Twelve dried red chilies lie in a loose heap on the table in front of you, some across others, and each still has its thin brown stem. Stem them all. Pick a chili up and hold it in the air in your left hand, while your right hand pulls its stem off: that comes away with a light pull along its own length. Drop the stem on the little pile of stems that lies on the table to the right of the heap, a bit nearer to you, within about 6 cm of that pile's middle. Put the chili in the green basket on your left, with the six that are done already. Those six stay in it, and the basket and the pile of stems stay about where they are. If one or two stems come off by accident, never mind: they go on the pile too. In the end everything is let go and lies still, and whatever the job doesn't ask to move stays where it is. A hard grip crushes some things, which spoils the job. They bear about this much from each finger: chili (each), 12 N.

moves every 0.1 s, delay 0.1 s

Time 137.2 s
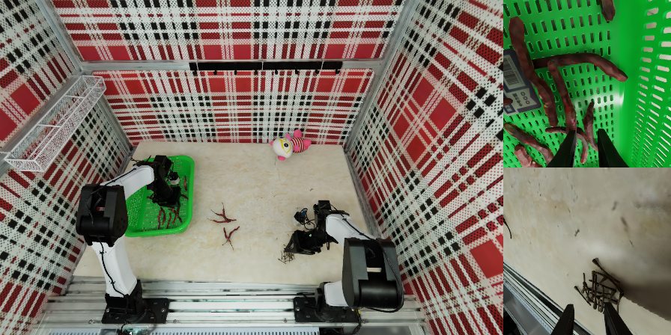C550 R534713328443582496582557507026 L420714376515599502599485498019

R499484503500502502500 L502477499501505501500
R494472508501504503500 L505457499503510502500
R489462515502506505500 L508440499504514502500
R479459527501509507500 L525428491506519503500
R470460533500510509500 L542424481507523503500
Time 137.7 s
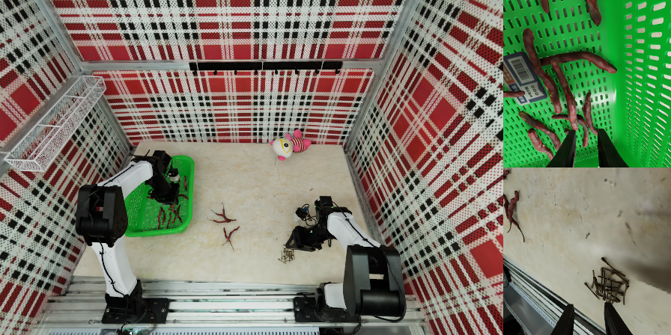C550 R533704332442581500581558504026 L421704378513599502598487489019

R463466539499511510500 L563444467506525503500
R462473543498512510500 L572466460504525504500
R464479544499512510500 L574487459504523504500
R467480545500512509500 L573498460504521504500
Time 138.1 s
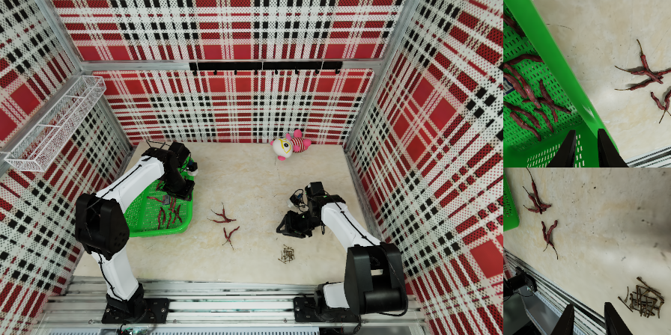C550 R524697341437578504578563497026 L441692369512599504592491463019

R471481540501510508500 L570507465505519504500
R473482538502508508500 L569510471508518502500
R478485531503506507500 L559521479508516502500
R482487526503505506500 L550532483507514502500
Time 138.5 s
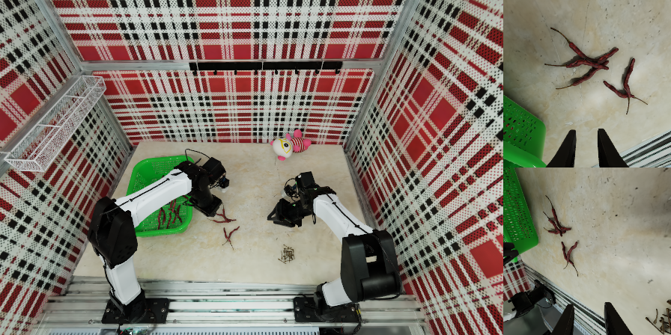C550 R516693350434575508574567488026 L465695355508600503579495439019

R487489519503503504500 L538537490505509502500
R489491515503501504500 L530535495505505500500
R492493512504500503500 L523525500505501498500
R493494510504499503500 L519518501504500498500
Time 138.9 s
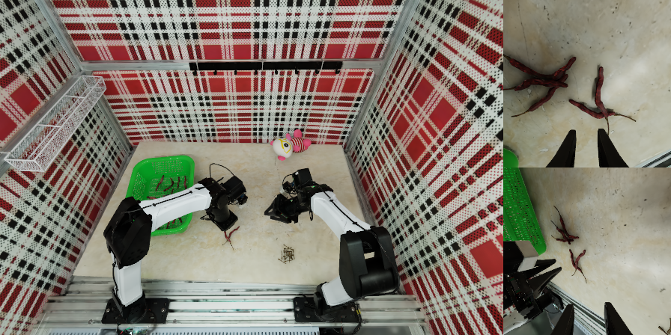C550 R514692354433573511572568484026 L475707350505600504571499430019

R493494509504499502500 L515509502504499498500
R493494509504499502500 L511504502503499498500
R494495508503499502500 L507500501
R496496506502499502500 L505499500
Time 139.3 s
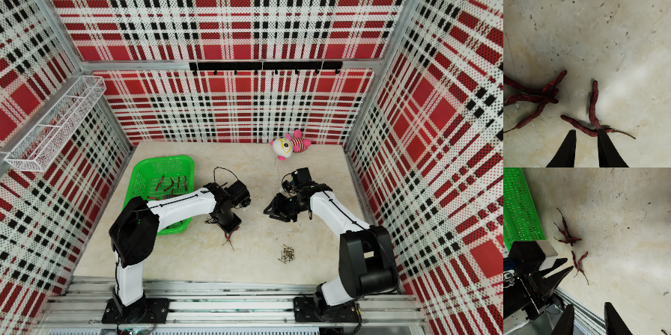C550 R513691355432572512571569486026 L478711350507600507571500430019

R498498503 L504499499
L504499499
L503499499
L502500499
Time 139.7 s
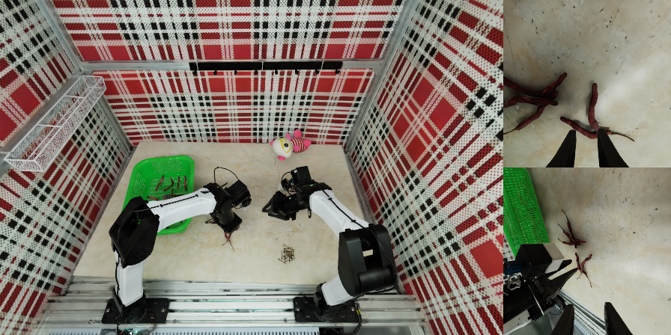C550 R512690356431571512570570487026 L479711350507599508572500431019

hold
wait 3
L501504499498499501500
L502509499496497502500
L503515499495497503500
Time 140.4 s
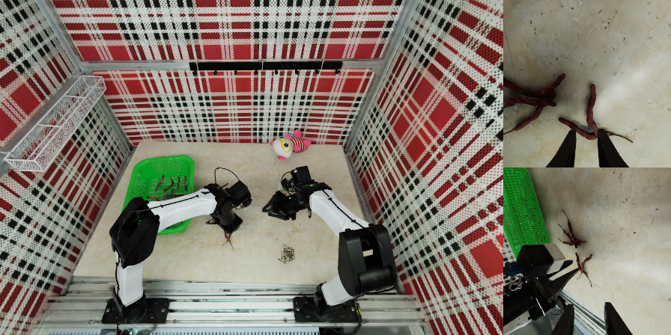C550 R512690356431571512570570487026 L480711350507599508573500431019

L504518499495498503500
L505515500496499503500
L505511501497500502500
L505507502
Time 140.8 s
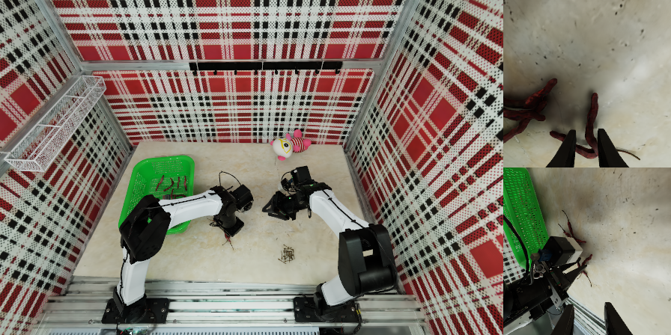C550 R512690356431571512570570487026 L480718350502600503574501433019

L503504501
L503501502
L504500502
L503500501
L503500501
L503500501
L503500501
L503499501
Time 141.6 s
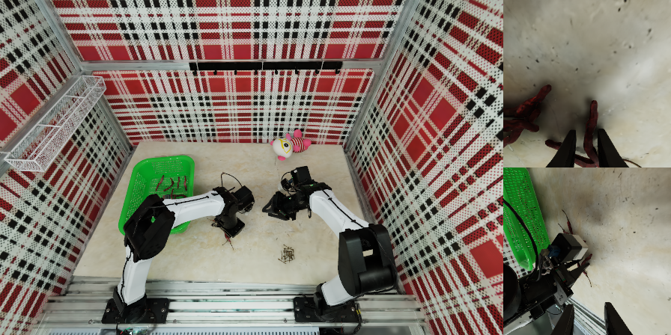C550 R512690356431571512570570487026 L480720349501600502574501433019

L503499501
L502499501
hold
hold
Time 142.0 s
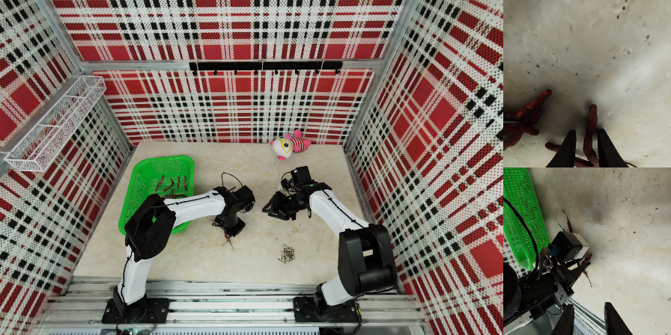C550 R512690356431571512570570487026 L480720350501600502574501433019

hold
hold
L500500500499500500488
L500500500499500500488
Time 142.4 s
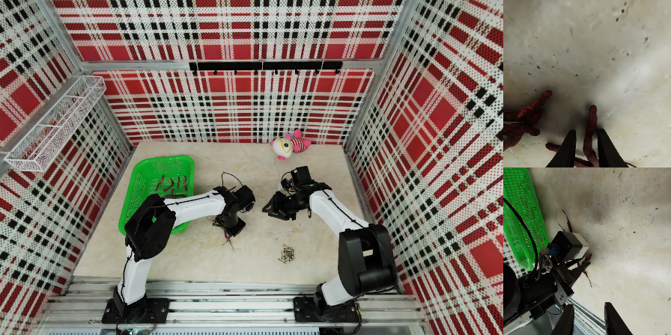C550 R512690356431571512570570487026 L481720350501600503574501433016

L499500499499500501494
L498500498
L498500498
hold
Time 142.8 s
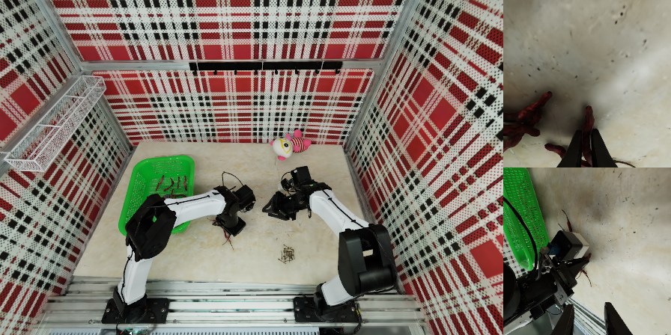C550 R512690356431571512570570487026 L481720350501600502574501433008

hold
hold
hold
hold
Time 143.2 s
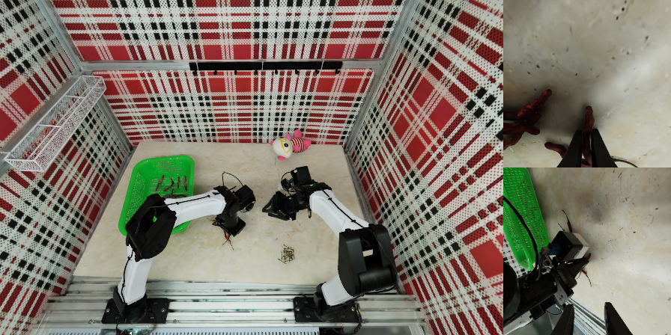C550 R512690356431571512570570487026 L480720350501600502574501433008

hold
L500493501
L500486500
L500474501499498496500
L500464501497496494500
R491498500501501502500 L499456506493490485500
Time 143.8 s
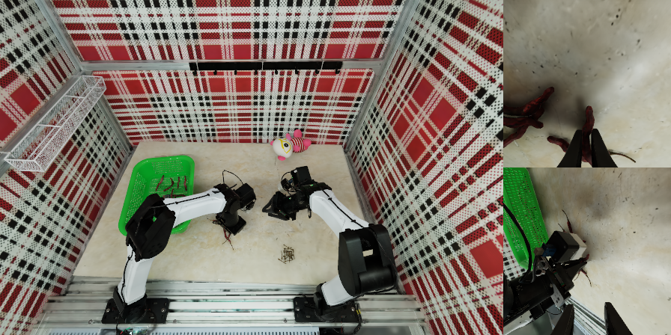C550 R512690356431571512570570487026 L481717350501600500574500433008

R483497500501502504500 L499447513490484477500
R468495500501504508500 L497448524488479471500
R458494499500506511500 L499452529486478468500
R452492499499508513500 L502463532485478466500
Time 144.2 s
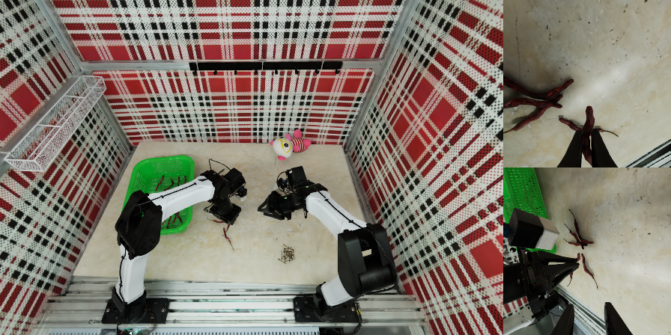C550 R506690356428569513568573487026 L480706356520598492582479447008

R450487503501509515500 L505470532485479466500
R455485507502510515500 L507477532486481467500
R461486509502510513500 L510482534488483468500
R471489510502509511500 L511487529490487473500
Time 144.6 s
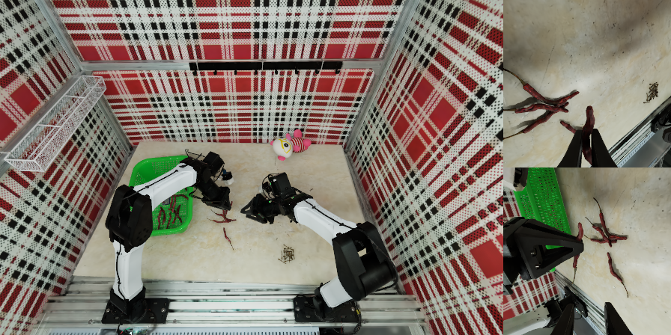C550 R491688354421560514558580484026 L477699366549586486581449472008

R478492509501508509500 L510489524492490477500
R488499507500507505500 L509488516496494484500
R494502505500506503500 L508488510499497488500
R498503504501504501500 L507489507501499492500
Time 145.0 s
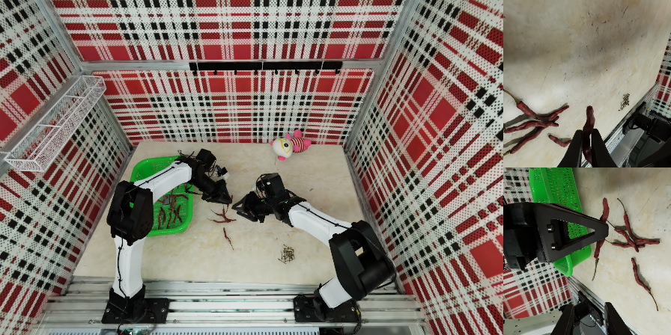C550 R484685356417553519550585482026 L479699372565575485574434487008

R500504502500503500500 L504492506502499494500
R500505501 L503493506502499495500
R500505501 L502494505502499496500
R500505500 L501495504502500497500
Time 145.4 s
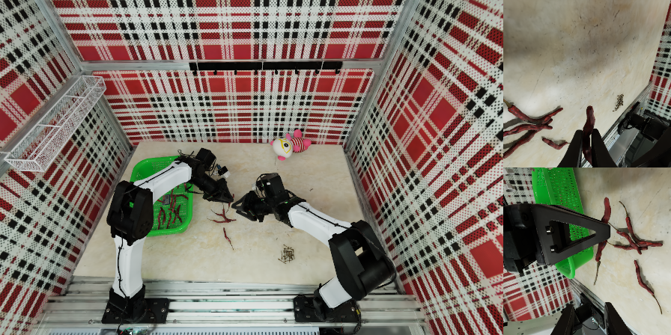C550 R484685357417552521549585481026 L480697373568572486571431487007

R500504500 L499497503
L499498501
hold
hold
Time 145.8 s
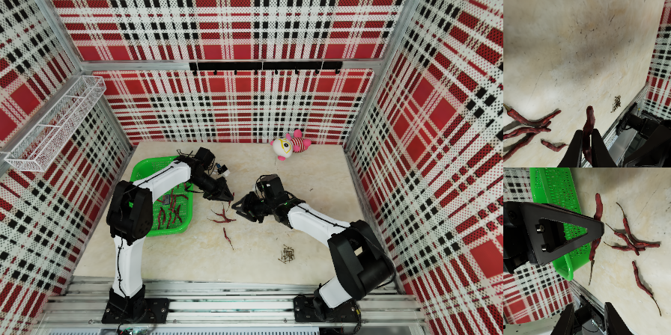C550 R484686357418553521549585481026 L480697374569571486570429487007

hold
hold
hold
hold
R495505503494502501500
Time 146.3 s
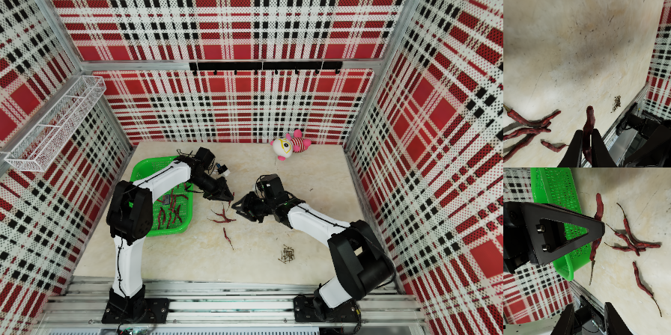C550 R484686357418553521549585481026 L480697374569571487570429487007

R490509508488505502500
R486511510489504501500
R483505512493502501500
R484495512498500502500
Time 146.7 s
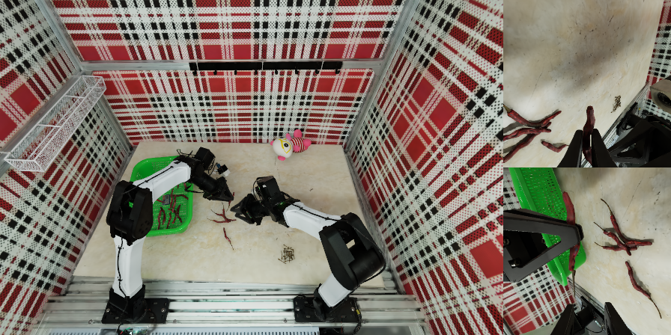C550 R482692357419556517550581469026 L480697374569571486569429486007

R485492511
R488493509501499502500
R489494507
R490494507
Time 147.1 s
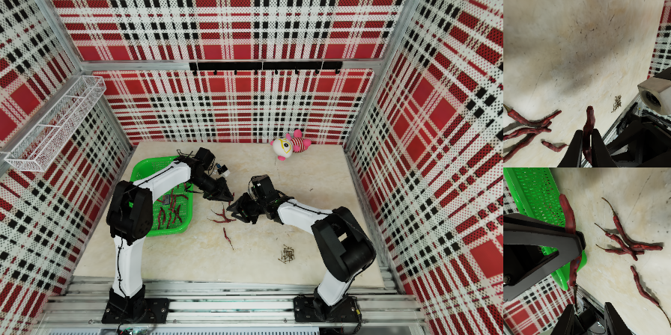C550 R478694358419557515550580468026 L480697374569571486570429487007

R490493507501499501500
R492491507
R494491507
R497492505
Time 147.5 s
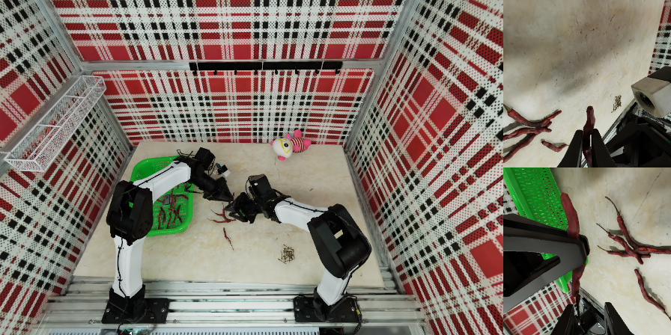C550 R476694359419556514550581468026 L480697374569571486570429487007

R498493504
R498493504
R498493504
R498494503
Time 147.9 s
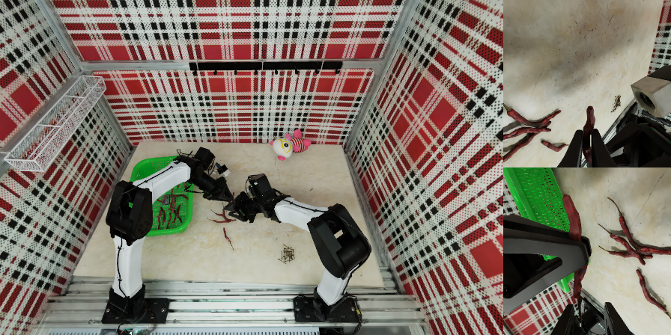C550 R476693360418556515550581469026 L480697374569571487569429486007

R499497502
hold
hold
hold
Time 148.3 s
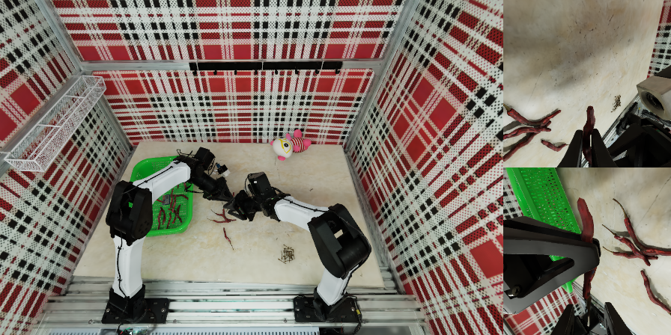C550 R475692360418556515550581469026 L480697374569571486569429486007

hold
hold
hold
R500499500501500501479
R500499500501500501479
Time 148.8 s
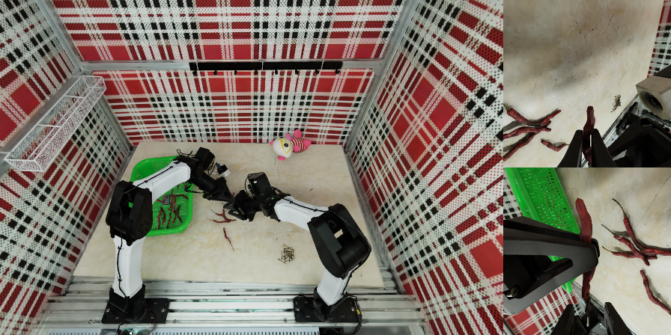C550 R475693360418556515550581469021 L480697374569571486570429486007

R500499500501500500490
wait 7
R500500499
R500499498
R499499495
